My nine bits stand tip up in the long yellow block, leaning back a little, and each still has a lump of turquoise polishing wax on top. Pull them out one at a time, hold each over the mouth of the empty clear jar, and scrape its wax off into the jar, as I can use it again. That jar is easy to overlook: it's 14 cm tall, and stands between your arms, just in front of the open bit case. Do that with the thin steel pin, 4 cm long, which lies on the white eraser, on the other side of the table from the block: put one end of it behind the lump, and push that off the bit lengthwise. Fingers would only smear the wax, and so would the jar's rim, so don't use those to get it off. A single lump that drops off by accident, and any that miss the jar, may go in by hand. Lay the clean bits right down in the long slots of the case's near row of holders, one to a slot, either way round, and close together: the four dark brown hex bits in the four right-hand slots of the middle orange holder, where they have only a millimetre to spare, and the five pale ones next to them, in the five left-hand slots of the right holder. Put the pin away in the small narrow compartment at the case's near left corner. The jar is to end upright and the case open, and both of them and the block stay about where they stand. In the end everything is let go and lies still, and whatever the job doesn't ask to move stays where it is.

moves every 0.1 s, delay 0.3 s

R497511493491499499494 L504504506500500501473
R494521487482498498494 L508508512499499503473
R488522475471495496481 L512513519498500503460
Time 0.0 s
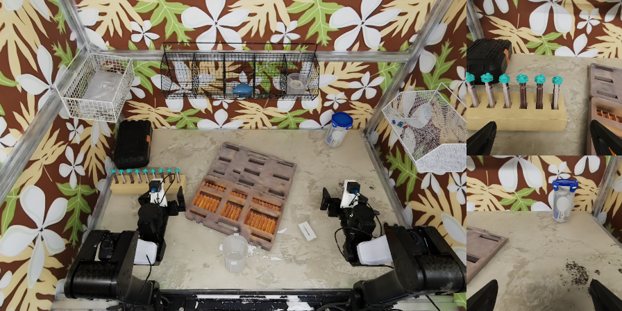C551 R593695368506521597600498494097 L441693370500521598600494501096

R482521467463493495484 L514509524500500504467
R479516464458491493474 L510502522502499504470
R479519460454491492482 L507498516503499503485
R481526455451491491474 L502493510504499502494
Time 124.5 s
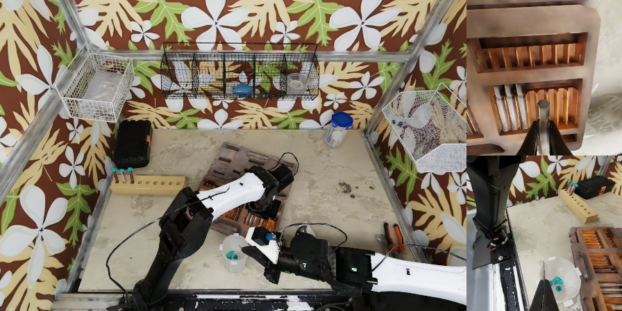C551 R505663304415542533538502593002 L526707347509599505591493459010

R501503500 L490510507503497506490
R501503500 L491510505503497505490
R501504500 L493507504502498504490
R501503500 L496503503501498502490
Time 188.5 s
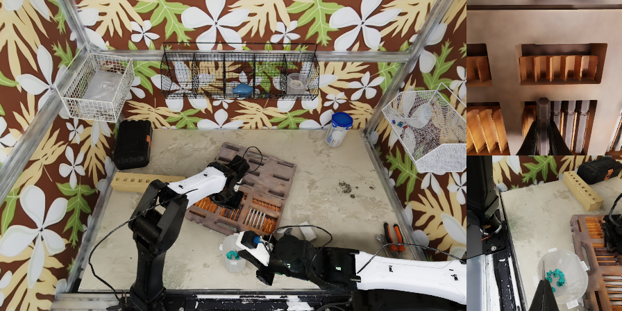C551 R503673305420551532538500593002 L496714361506599511593498463011

L496502493
L496502493
L496502493498501502490
L496502492498501502490
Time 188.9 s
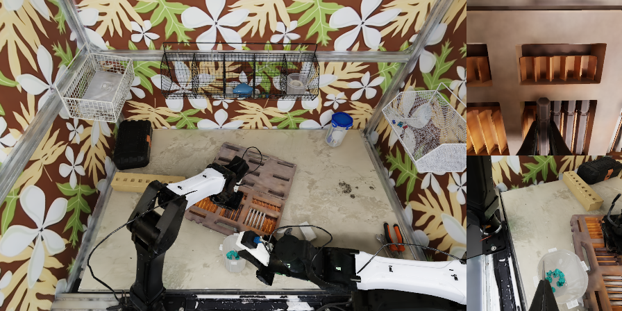C551 R503673305420551532538500593002 L496714361507599513593498463011

L496502493498501502490
L496502493497500502490
L496501493497500502490
L497501493497500502490
L497501493497500502490
L497501493497500501490
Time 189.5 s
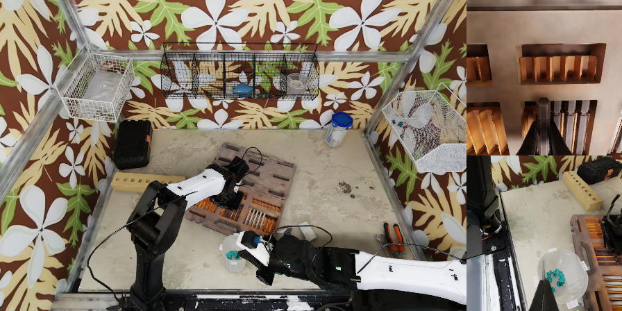C551 R503673305420551532538500593002 L496714361507599513593499463011

L497501494497500501490
L498501496
L498501496
L498501496
L498501497
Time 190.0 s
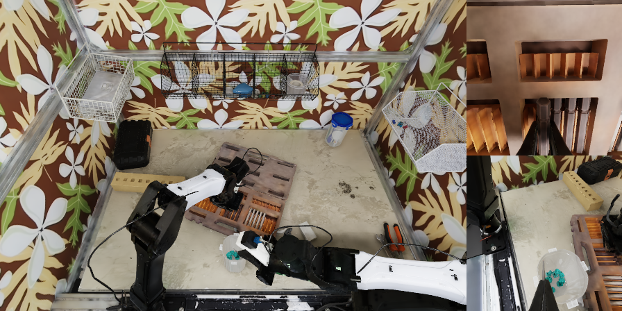C551 R503673305420551532538500593002 L495714360506599513593499462011

hold
hold
L499501499499500500514
L499501499499500500506
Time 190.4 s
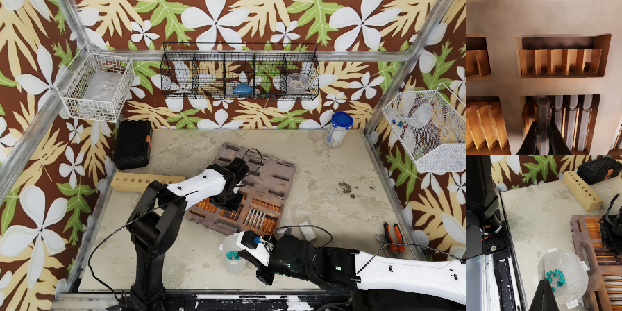C551 R503673305420551532538500593002 L495714359505599512593500462011

hold
L506499508503500497500
L506499509504500497500
L506499509504500497500
L506499509504500497500
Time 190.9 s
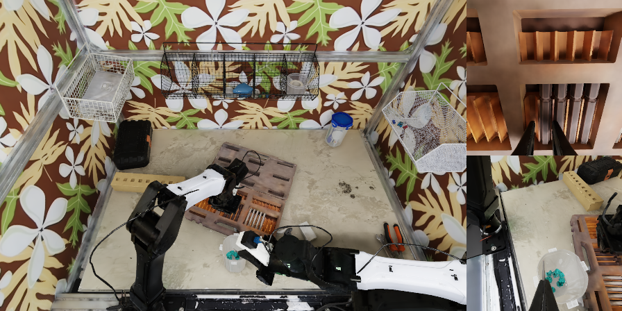C551 R503673305420551532538500593002 L493714356503600507593500462017

L506499509504500498500
L506499508504500498500
L504490505503500499500
L502482503501500499500
L500462505503500498500
L498442508505500497500
L477435506509499496500
L456435502512499495500
L431447498514497496507
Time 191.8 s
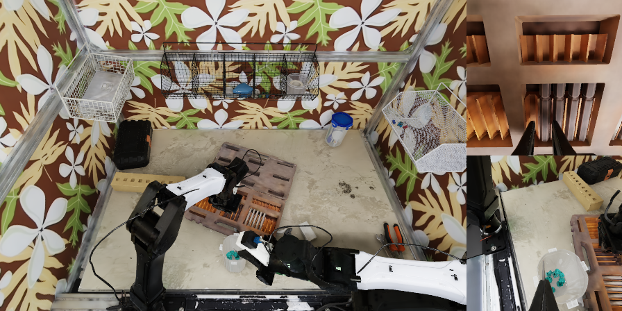C551 R503673305420551532538500593002 L494712357503600508593500462016

L420463495514497497507
R500498506499499500499 L420474493514498498510
R499496512499498500499 L424476496516500497507
R494495533498498496499 L427473499518501496510
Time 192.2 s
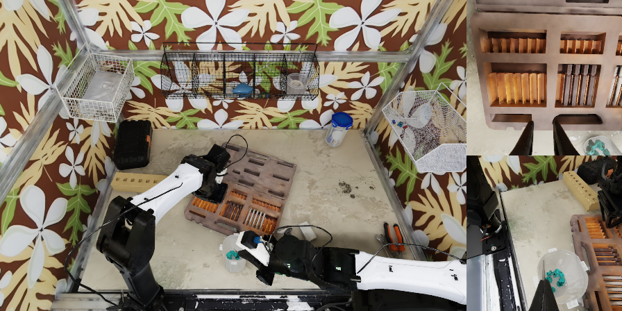C551 R503673305420551532538500593002 L479695358509598520594498467021

R488496550498498491499 L429471501519502495507
R474509556494498482499 L433472501519502495509
R465524550490496474499 L438474501518503496506
R458534542486495469499 L448477501516503497507
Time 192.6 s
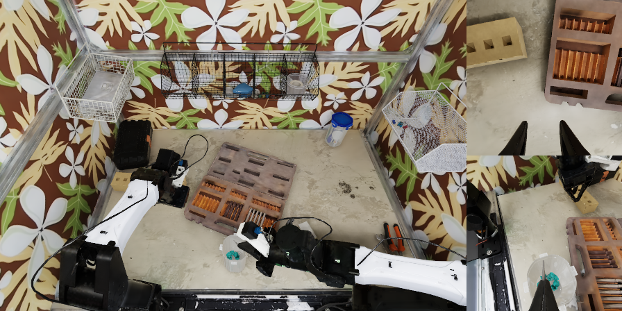C551 R502670313421551534540501592002 L450690356508594532597500476034

R459538539485495467499 L455478502514503497500
R464545538485497468499 L468481502512504498500
R469553538486498468499 L475481502511504499500
R478566529487498471499 L484482504510504499500
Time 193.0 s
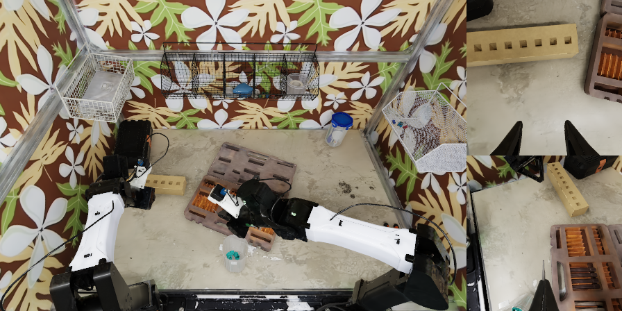C551 R487670334432567531541500591002 L427685355509589545599498484043

R485574522488498474499 L486483506509503500500
R499576511489499476499 L492484507508503500500
R504570507491499480499 L496485508507503501500
R508560503493500484499 L499484508506503501500
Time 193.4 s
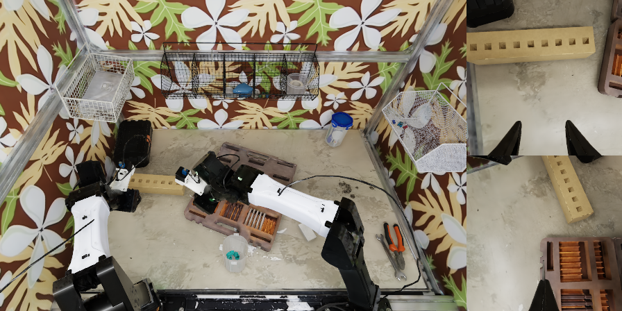C551 R469679349447581524540499592002 L417683353510586550599497485044

R508550503494500487499 L499485507506502501500
R508539503496500489499 L499485507506502501500
R508532503497500491499 L499485507506502501500
R510526501497500492499 L498486506505501501500
